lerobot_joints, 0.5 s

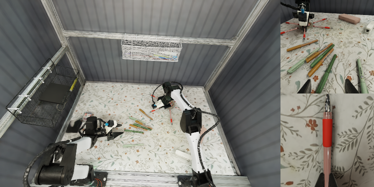R joints 14 148 135 -71 -16 -106, 495 -128 18, 3 29 -96, 85 49 18, 8. L joints 0 81 20 24 67 36, 261 151 100, 31 -92 -24, -95 -32 -3, 50. Camera -69 31 871, 63 0 -77, 4 -100 2
{"right_j1.pos": 13.9, "right_j2.pos": 148.3, "right_j3.pos": 135.5, "right_j4.pos": -70.6, "right_j5.pos": -15.6, "right_j6.pos": -106.1, "right_grip.pos": 8, "left_j1.pos": 0.0, "left_j2.pos": 80.9, "left_j3.pos": 19.5, "left_j4.pos": 24.5, "left_j5.pos": 67.2, "left_j6.pos": 36.4, "left_grip.pos": 53}

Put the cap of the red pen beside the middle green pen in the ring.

{"right_j1.pos": 13.9, "right_j2.pos": 148.1, "right_j3.pos": 134.8, "right_j4.pos": -70.5, "right_j5.pos": -16.0, "right_j6.pos": -105.8, "right_grip.pos": 0, "left_j1.pos": 0.0, "left_j2.pos": 80.2, "left_j3.pos": 18.5, "left_j4.pos": 23.4, "left_j5.pos": 67.9, "left_j6.pos": 36.3, "left_grip.pos": 53}
